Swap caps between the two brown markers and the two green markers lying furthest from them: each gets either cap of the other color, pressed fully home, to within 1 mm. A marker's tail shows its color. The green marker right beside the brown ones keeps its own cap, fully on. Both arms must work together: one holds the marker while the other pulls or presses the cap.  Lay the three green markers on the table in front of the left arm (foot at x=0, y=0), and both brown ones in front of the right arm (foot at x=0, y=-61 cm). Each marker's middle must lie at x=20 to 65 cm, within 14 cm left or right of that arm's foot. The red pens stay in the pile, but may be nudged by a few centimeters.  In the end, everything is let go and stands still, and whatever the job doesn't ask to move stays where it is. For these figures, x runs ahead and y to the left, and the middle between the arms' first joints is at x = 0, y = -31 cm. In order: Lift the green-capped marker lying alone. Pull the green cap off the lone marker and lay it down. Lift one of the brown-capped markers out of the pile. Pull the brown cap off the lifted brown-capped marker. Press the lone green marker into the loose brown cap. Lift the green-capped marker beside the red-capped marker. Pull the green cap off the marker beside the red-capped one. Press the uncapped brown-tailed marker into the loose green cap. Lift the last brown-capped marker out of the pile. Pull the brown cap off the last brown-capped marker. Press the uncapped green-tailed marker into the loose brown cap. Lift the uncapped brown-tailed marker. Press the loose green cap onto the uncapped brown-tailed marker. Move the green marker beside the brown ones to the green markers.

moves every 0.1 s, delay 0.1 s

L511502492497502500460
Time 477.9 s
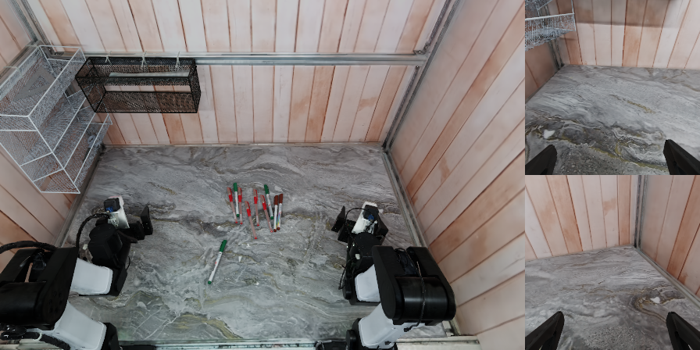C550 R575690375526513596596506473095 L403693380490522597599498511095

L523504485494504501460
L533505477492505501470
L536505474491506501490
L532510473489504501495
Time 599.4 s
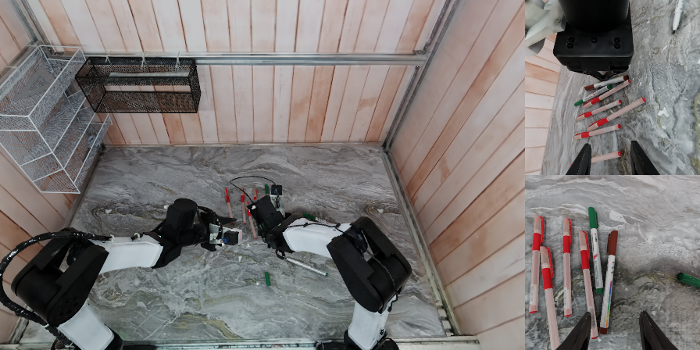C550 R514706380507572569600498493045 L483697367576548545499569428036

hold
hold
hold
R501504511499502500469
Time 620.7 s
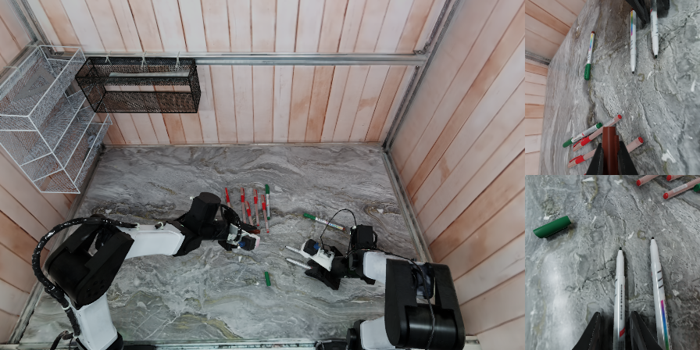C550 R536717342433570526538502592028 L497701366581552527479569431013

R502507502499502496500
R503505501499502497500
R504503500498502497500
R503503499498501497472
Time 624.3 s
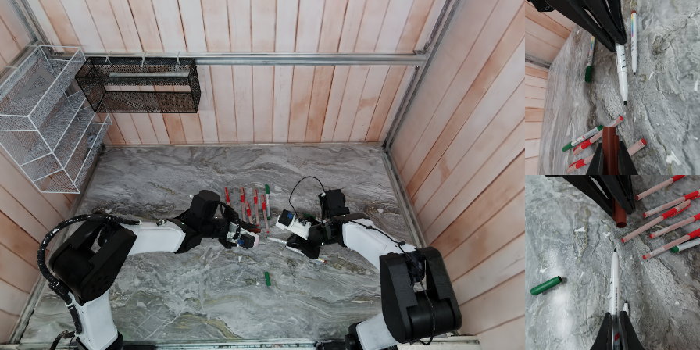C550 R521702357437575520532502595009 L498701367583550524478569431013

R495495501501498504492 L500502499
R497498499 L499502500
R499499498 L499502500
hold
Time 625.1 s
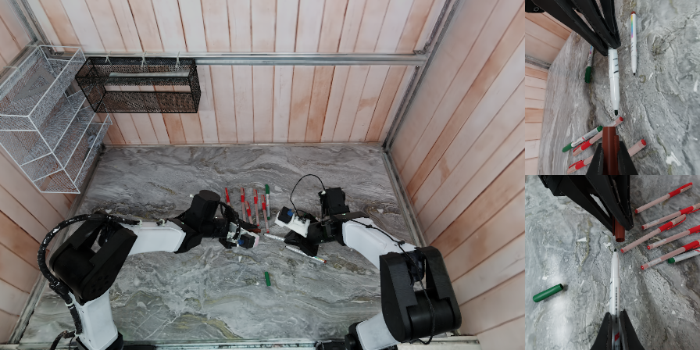C550 R520700357433572520530502595009 L498701367583550524478569431013

L503503495499499498490
L504504493500499497490
L505503492500499496490
L503504493
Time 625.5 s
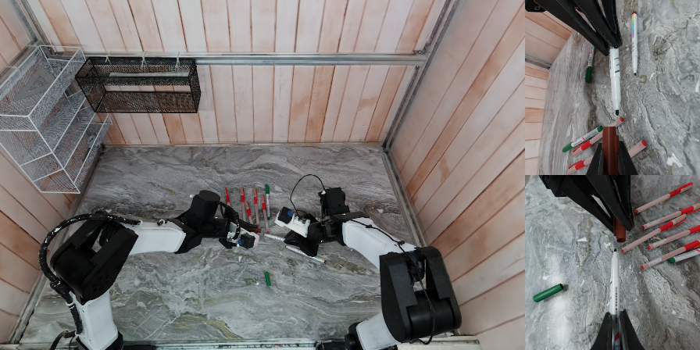C550 R520700357433572520530502595009 L498701367584549524479570431013

L503504493
L503503494
L502503494
L502504494
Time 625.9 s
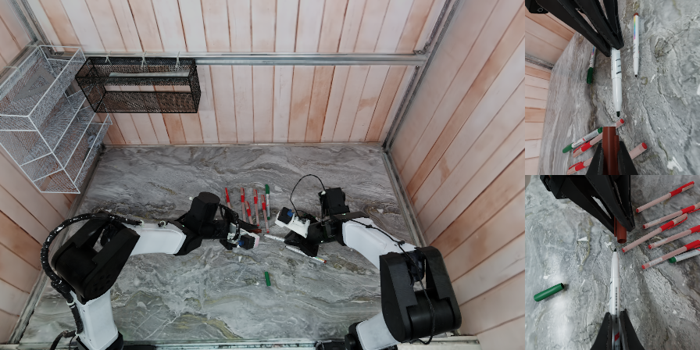C550 R520700357433572519530503595009 L498701367584548525480570432013

L501504494
L501504495
L501502497
hold
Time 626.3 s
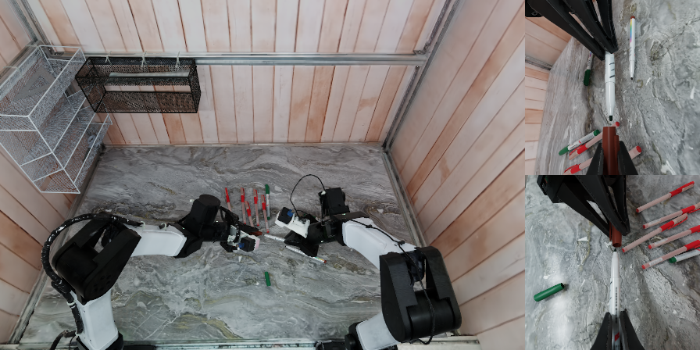C550 R520700357433572519530503595009 L499702365585548524481570431013

hold
hold
hold
hold
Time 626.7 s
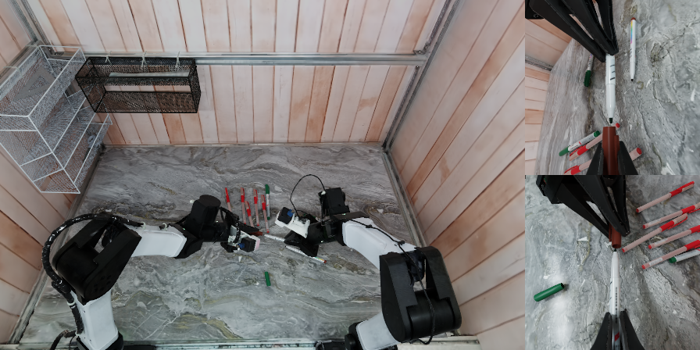C550 R520700357433572519530503595009 L499702365585547524481570431013

R500500501500501500507 L500501500500500500507
L502501498
L502501498
L501501499
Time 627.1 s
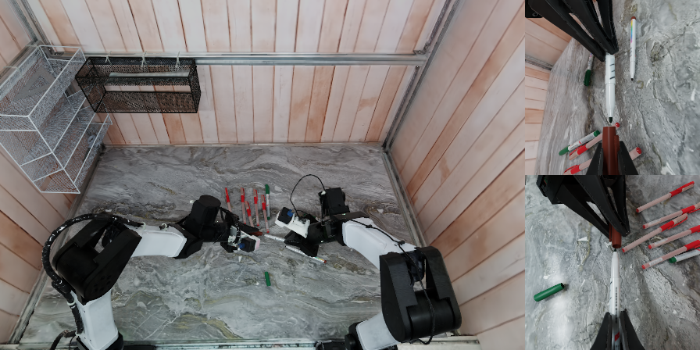C550 R520700357433572519530503595009 L499702364585547524481570431013

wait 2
L501500500
L503500499
L505500499
L507500498
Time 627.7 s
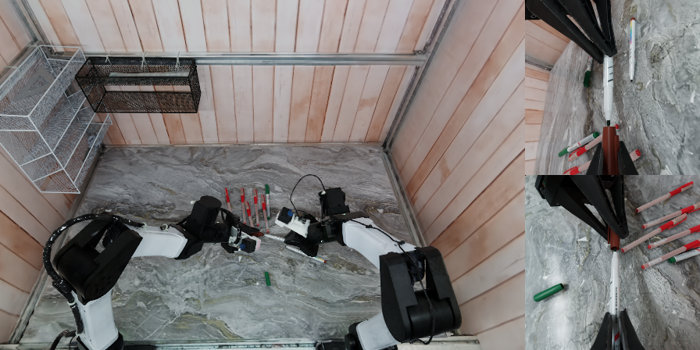C550 R520700357434572520531502595009 L500702364585547525481570431013

L509500497
L510500496
L511500496
L512500496
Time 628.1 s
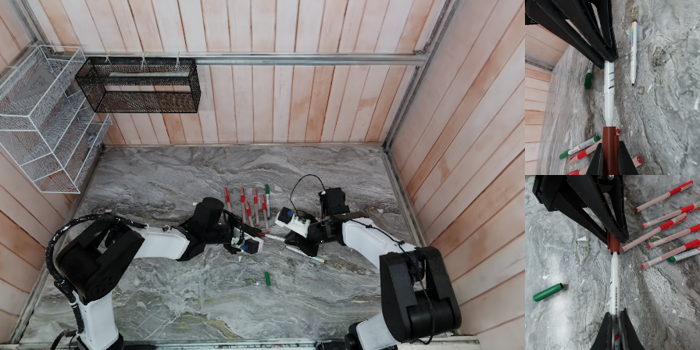C550 R520700357434572519531503595009 L502702364585546526482571432013

L512500496
L512500496
L513500496
L513500496
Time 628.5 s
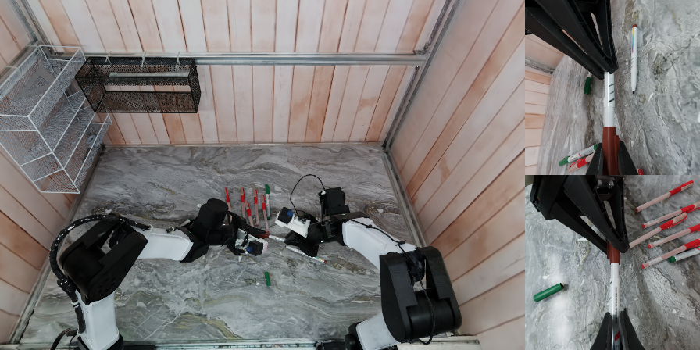C550 R520700357434572519531503595009 L504702363585546526482571432013

L514500496
L514499495
L512499496
L511500496
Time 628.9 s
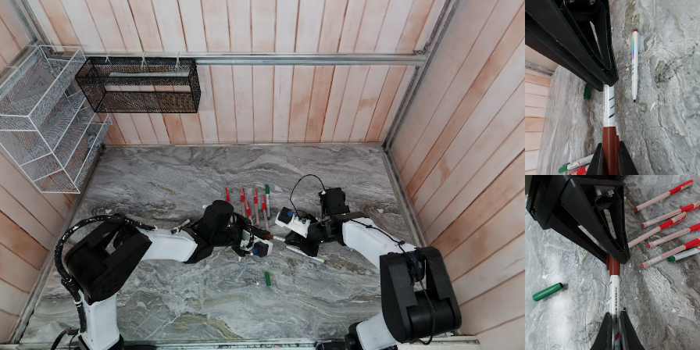C550 R520700357434572520531502595009 L507702362585546526482571432013

L513499496
L513499496
R498498500 L512498495
R497497500 L510497495
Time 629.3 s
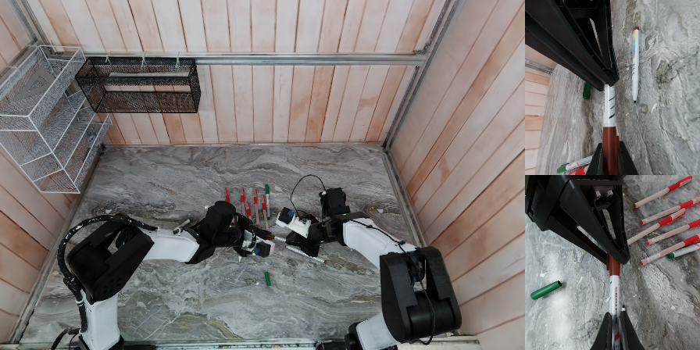C550 R521701357435573520532502595009 L508703362584547527482571432013

R496497499 L510496494
R497497499 L510496494498502499500
R497497499 L510496494498502499500
R497497500 L509496495499502499500
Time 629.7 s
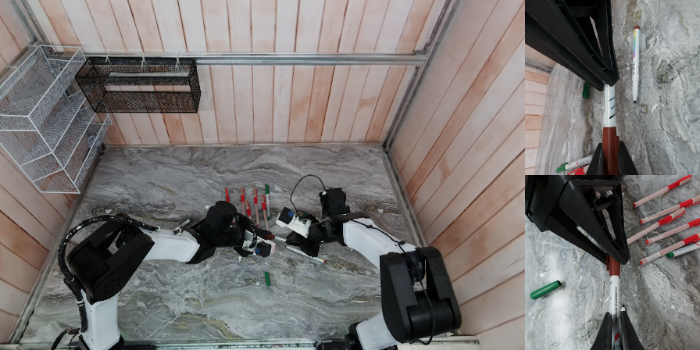C550 R521701357435573520532502595009 L508703363583548527482570431013

R496497499 L508496495499503499500
R496497499 L507496495500503498500
R496497499 L506496495500503498500
R496497499 L505496495500503498500
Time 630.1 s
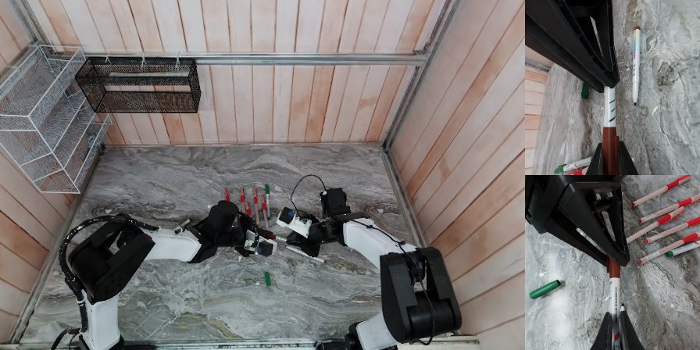C550 R521701357435573521533502594009 L509703363583549527482569430013

R496497499 L505496495500503498500
R496497499 L505496495501503498500
R496497499 L505496495501503498500
R496497499 L505496496501503498500
R496497499 L505496495501503498500
R496497499 L505496496501503498500
R496497499 L505496496501503498500
R496497499 L505496495501503498500
R496497499501498502490 L497496499501503498490
R496497500 L489496502501502498490
R496497499 L484497503501503498490
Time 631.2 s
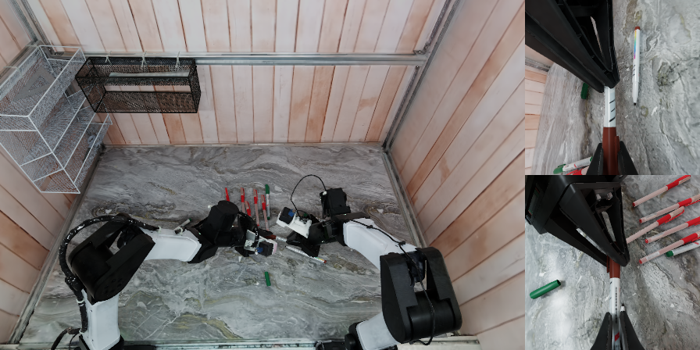C550 R521701357435573521533502594009 L509703362583549527482569430013

R496498499 L478497504501503498490
R497498499 L480498504
R498499499 L481498503
L483499503
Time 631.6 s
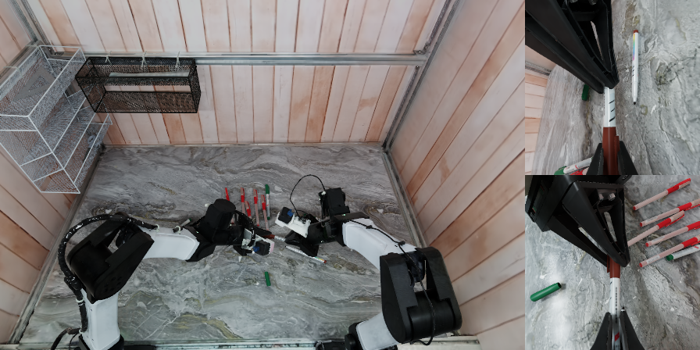C550 R520701357434573521532502595009 L508703362585547524481569431012

L483500504
R500500499500499500538 L483500504
R500500499500499500538 L483500504
R503503500500500498526 L486499504
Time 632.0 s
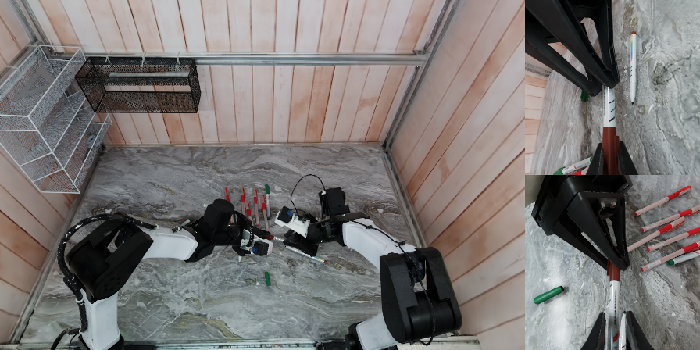C550 R518698357430568520529502596045 L507704361585547522480568429012

R508509500498502494500 L491494507503497500490
R509511500497503493500 L495492507503498500490
R509511500497503493500 L498496504
R516501499497504493500 L485488508
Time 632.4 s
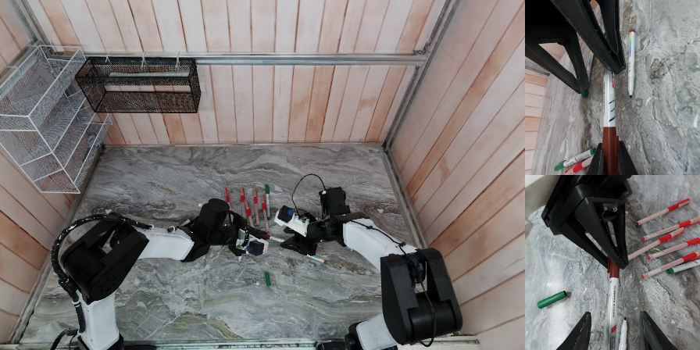C550 R518698357429568520528502596045 L505702362586546523481569431012

R522490498498504494500 L473477511
R531493496499505496500 L461479512498497501490
R537501494500505497500 L458488509496496500490
R538512489499505498500 L459506503493497501490
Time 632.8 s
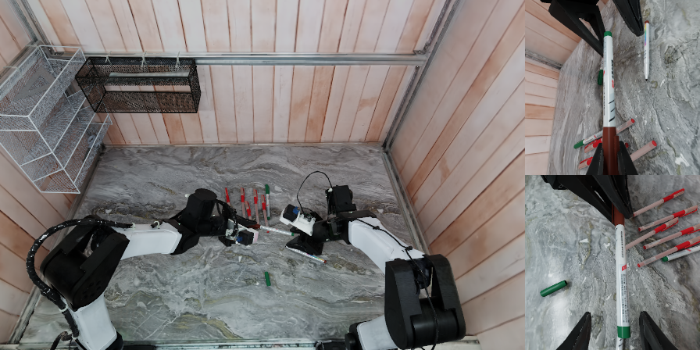C550 R526696357433571523533500594045 L494693369585544529486572432012

R537522483497504498500 L462516498488495501490
R537525480497503500500 L465514496486493500490
R533521482499502501500 L470507496487492499490
R528518484499501501500 L467505498486489498490
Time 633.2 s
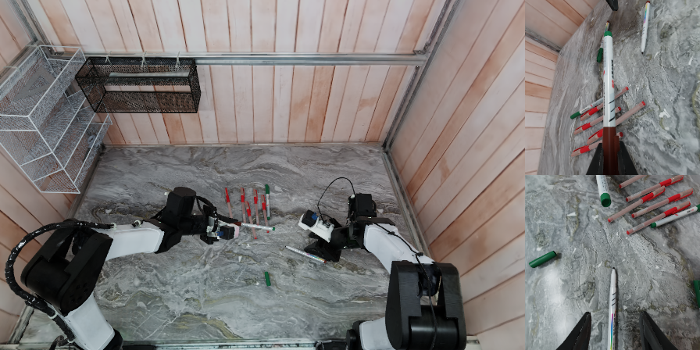C550 R538701354437573526539501592045 L482696369582548531490566425012

R523517485499500502500 L463508499483486497490
R515514487 L470511498485489498490
R506512487497499503500 L469512498484488497490
R499508489497499503500 L467512498483487497490
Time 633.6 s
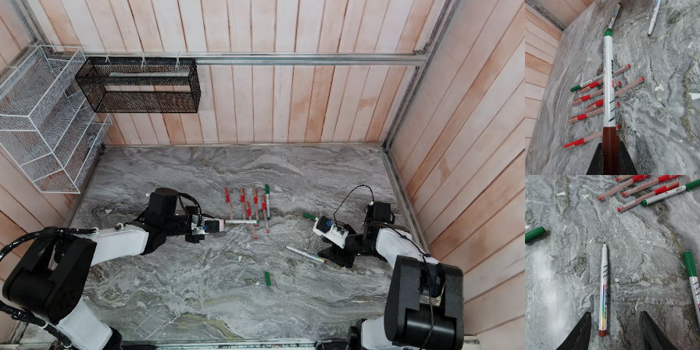C550 R546704353438572530542498591045 L471697371578550537502558419012

R496506489496499503500 L472510497484489497490
R497505491496500503500 L470512498484488497490
R497505491496500503500 L469517497483488497490
R497505491496500503500 L473518495484490497490
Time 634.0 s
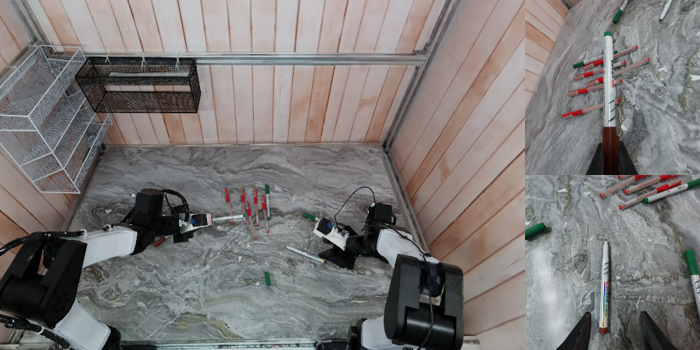C550 R546705352438572530541497591045 L460698372574553542514549414012

R498504492496500503500 L468517496483488497490
R498503495497500502500 L467513496483488496490
R499502497 L473511495485490496490
R500502498 L470510496484489496490
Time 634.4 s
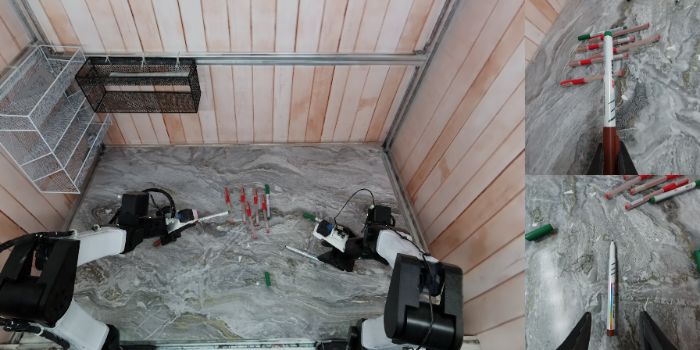C550 R545706351436572528540501592045 L448702373569557546528538412012

L468510495482488496490
L475508495485490496490
L471505498485488496490
L469502501485488496490
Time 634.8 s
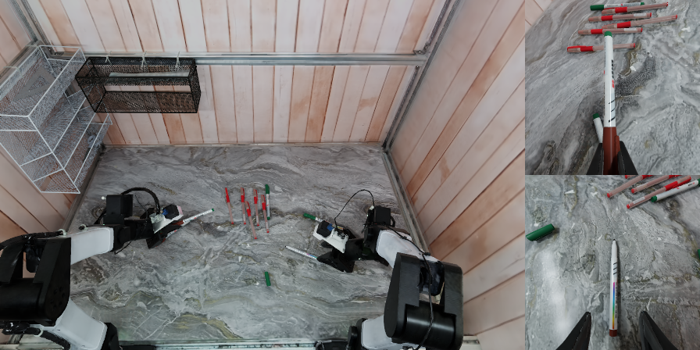C550 R545706350436572527540502591045 L437705373563562547540525412012

L475501502487490496490
L471502502486488496490
L469505499483488495490
L475506498484490496490
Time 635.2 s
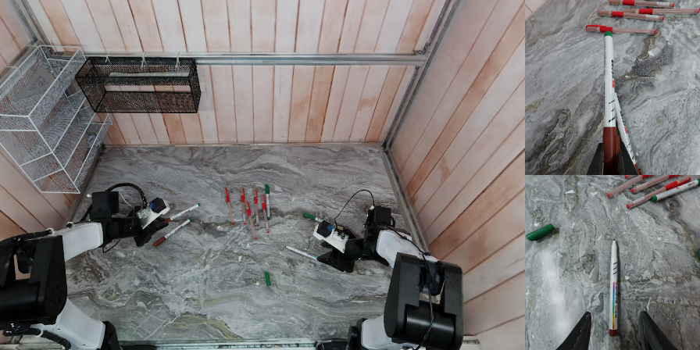C550 R545706350436572527540502591045 L427704374558565549552517416012

L471511499484489496490
L472519497481488495490
L479533496483491495490
L487541496487493496490
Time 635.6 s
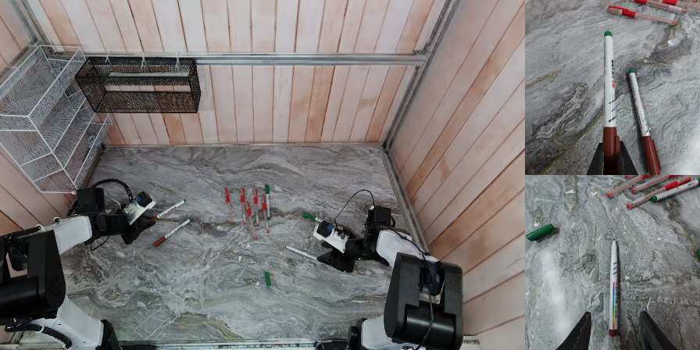C550 R545706350436572527540502591045 L416705376554569549562507422012

L498539495491497497490
L502534496494499498490
L502523498496499499490
L501516499497499499490
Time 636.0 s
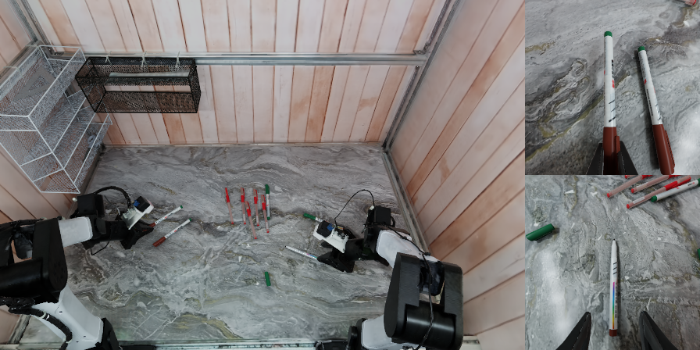C550 R545706350436572527540502591045 L414714375553571547565501424012

L501513498496499499490
L502512497495499499490
L503513496495499499515
L502512496495499499515
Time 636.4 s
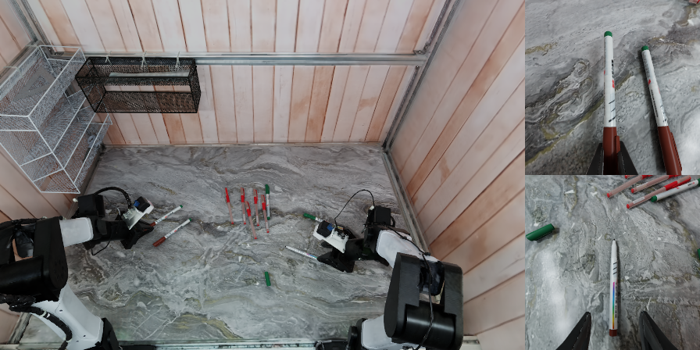C550 R545706350436572527540502591045 L414714376553570547565502424014

L502510496495500499512
L502507496496500499500
L502495497
L501485497
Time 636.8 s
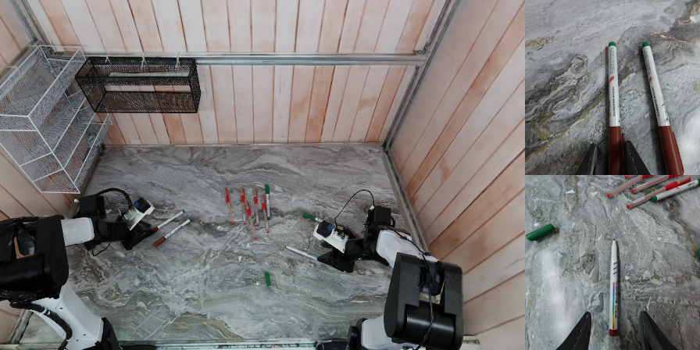C550 R545706350436572527540502591045 L414715375553571546566500424026

L505472496497499500520
L508459498499499500520
L509452498500498501511
L510454497
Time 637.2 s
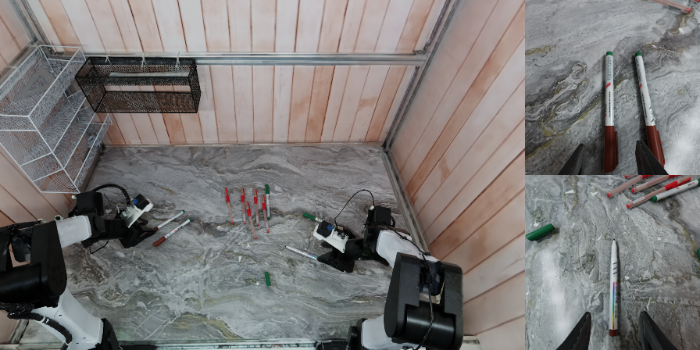C550 R545706350436572527540502591045 L415708374553571546566499425045

L520471489497494500500
L531485483496490500500
L537496479496487500500
L536499482497484500500
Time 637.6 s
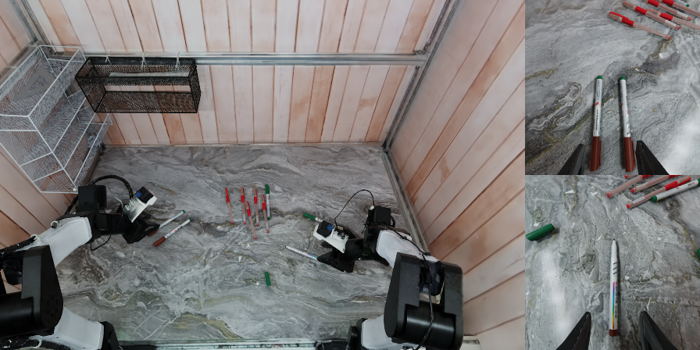C550 R545706350436572527540502591045 L423699371552571548568499427045

L532498489499481500500
L529496493501480500500
L528497494502479501500
L528499495503478501500
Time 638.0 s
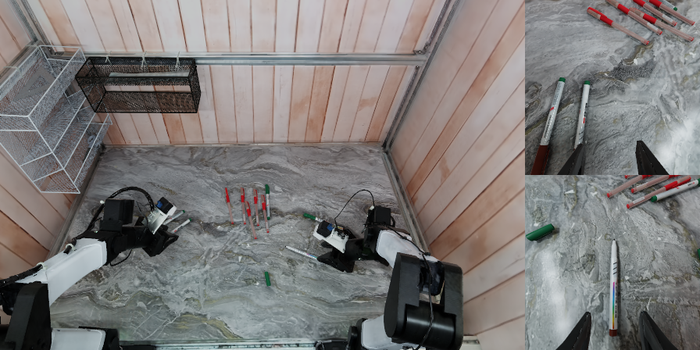C550 R545706350436572527540502591045 L437700363546573550575497434046

L527500495503478501500
L526503496504477500500
L525503497505476500500
L526504497505476499500
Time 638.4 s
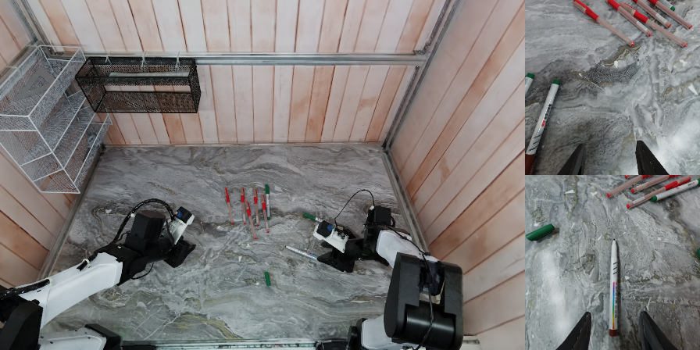C550 R545706350436572527540502591045 L449703356538575554583498444046

L527502498505475499500
L527502497505475499500
L526498498505475499500
L529490500507475498500
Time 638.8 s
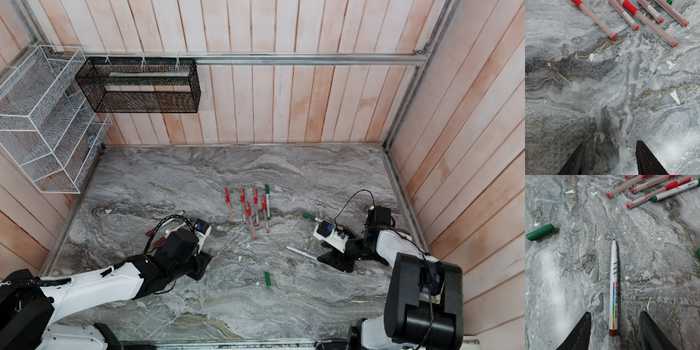C550 R545706350436572527540502591045 L461708349529576558590500456046

L532485501507475498500
L529488497506476499500
L527492494504476501500
L524495491504476502500
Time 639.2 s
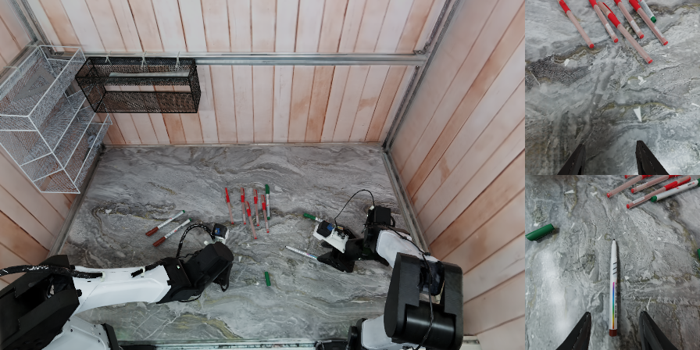C550 R545706350436572527540502591045 L475706346521574564596499470046

L523495490504478503500
L522496489504478503500
L521496488504478504500
L520496488504479505500
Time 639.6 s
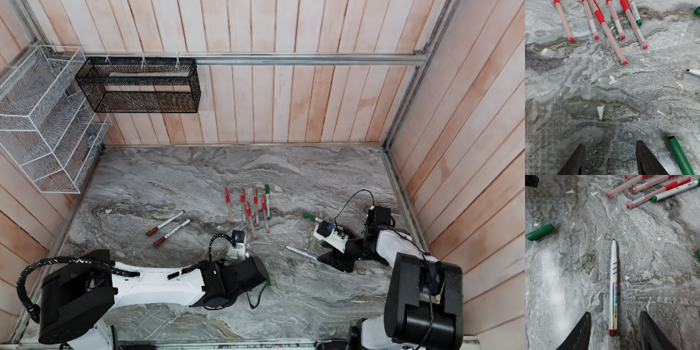C550 R545706350436572527540502591045 L489706341511574566599497486046

L517497487504480505500
L511497489505482506500
L506497491505484507500
L502496493505487508500
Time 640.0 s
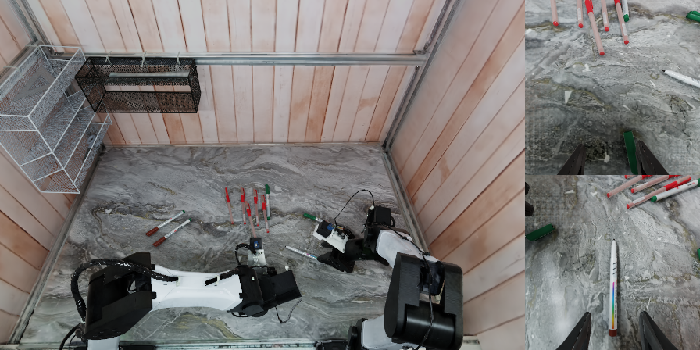C550 R545706350436572527540502591045 L501707336502575567600496502046

L498495495505489508500
L495495496505491508500
L494495497505493508500
L495496498505495508500
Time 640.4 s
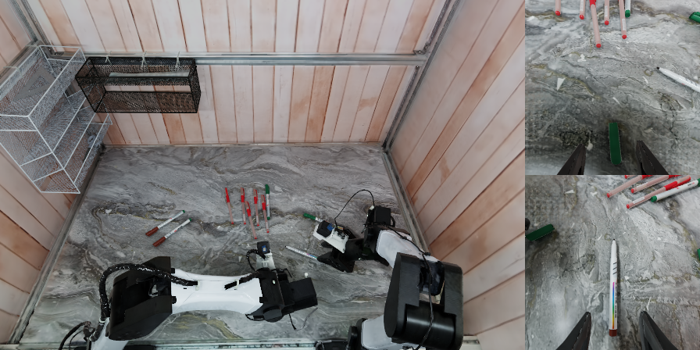C550 R545706350436572527540502591045 L505707334495575566599496512046

L496496498505496508500
L497496498506496508500
L497496498506496508500
L496495499506497508500
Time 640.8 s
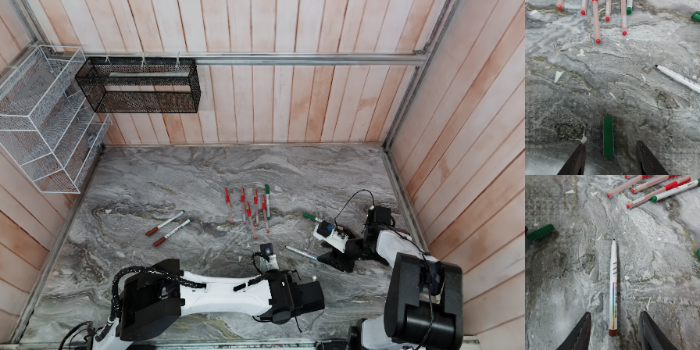C550 R545706350436572527540502591045 L507707333492575566599496516046

L493495500505498508500
L491495502505499508500
L490495503505500508500
L491495503505500508500
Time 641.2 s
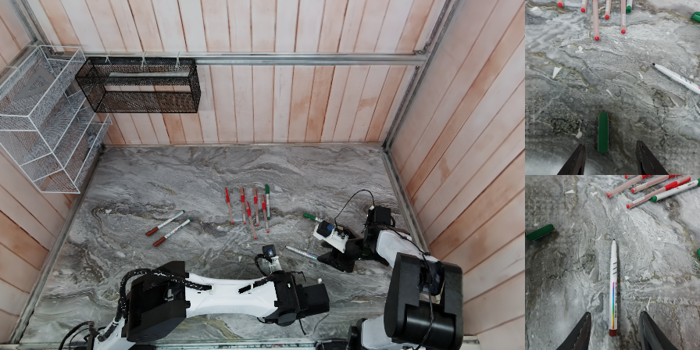C550 R545706350436572527540502591045 L508707332491575565598496519046

L491496503505500507500
L492496503506500507500
L493496502505501506500
L495497501504501505500
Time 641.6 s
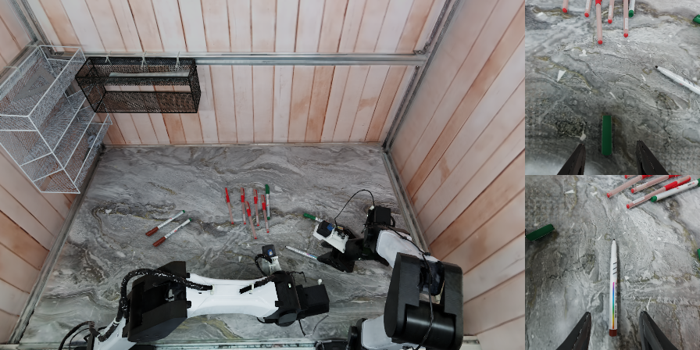C550 R545706350436572527540502591045 L507706332488573567598499519046

L497497501502501503500
L498498501
hold
hold
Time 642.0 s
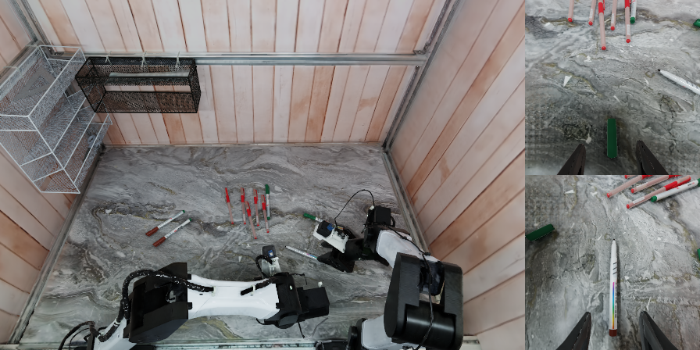C550 R545706350436572527540502591045 L506705333486571569598501518046

hold
R490505503500500500483 L501511503500500500486
R481510506500499500483 L501521507500499500486
R477517508500500500490 L500529509500499500492
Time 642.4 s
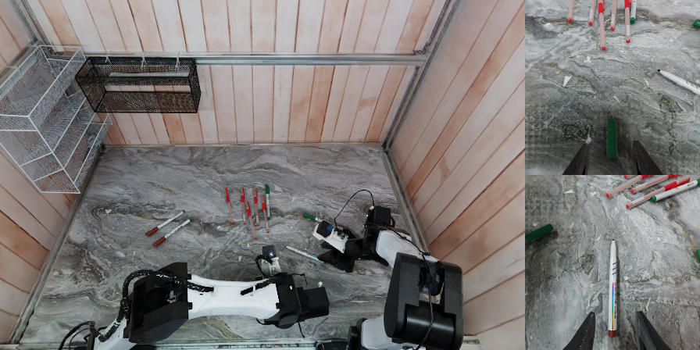C550 R543707350435571527539501592029 L507707333486571569598501518032

R478520510 L498533510
R487520511 L497529508
R492519512501503499500 L498525507
R497516511502503499500 L499516505
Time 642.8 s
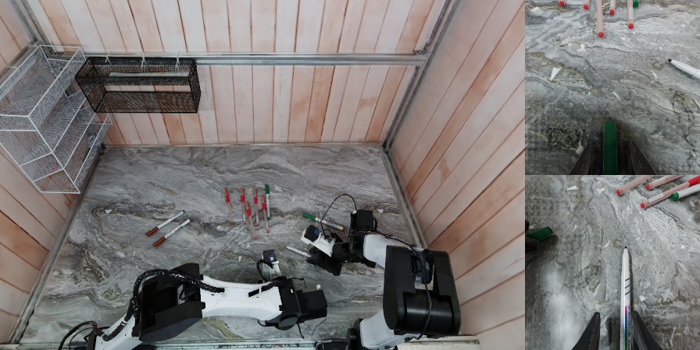C550 R538714351435572524539504592028 L507715334486571569598502519032

R498515509 L499511504
R499509507 L498506504
R499506504 L497506503
R500506500 L496506503
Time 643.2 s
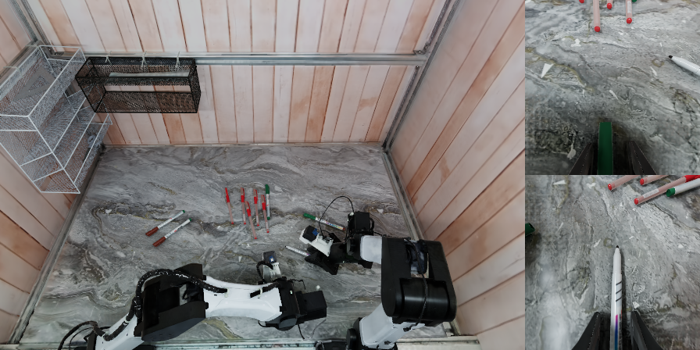C550 R537717353434570527539501592028 L507716334487571570598500518032

R500506498498501498500 L495506503
R500506498498501498500 L495504503
R500506498498501498500 L496503501
R500505497498501498500 L497503500
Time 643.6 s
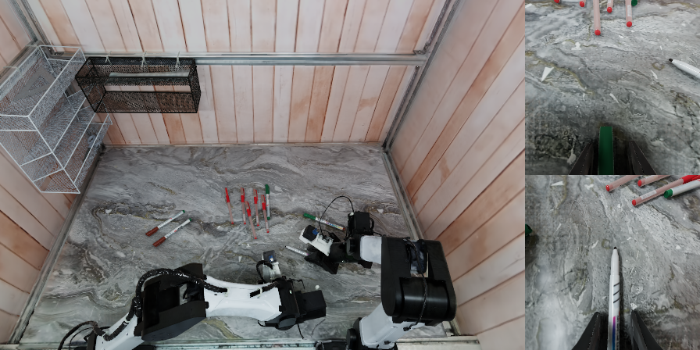C550 R537717354434570528540501592028 L507716335486569571598500518032

R501503497498501498500 L498503498497500500500
R501503496497500498471 L498503497497500500468
R502503496498500498471 L498503497497500500468
R503503497498500498490 L499503497497500500488
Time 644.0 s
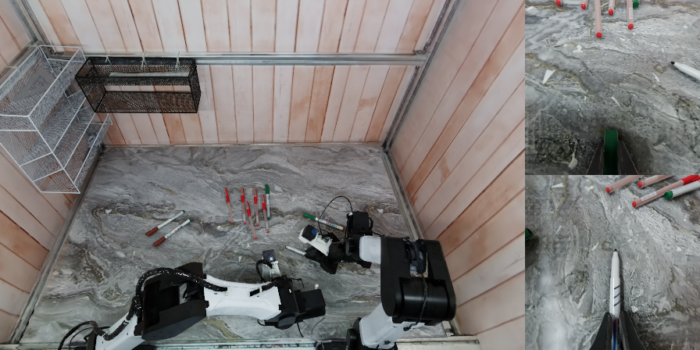C550 R536717354434570528540501592009 L506716336486569571598501519011

R503503498498500498492 L499503497497500500490
R503503498498500498492 L500503497497500500490
R503502498499500498492 L500503497497500500490
R503502498 L499492497497500500490
R502502498 L499482497497500500490
R502502498 L500469497
R502502498 L501457498
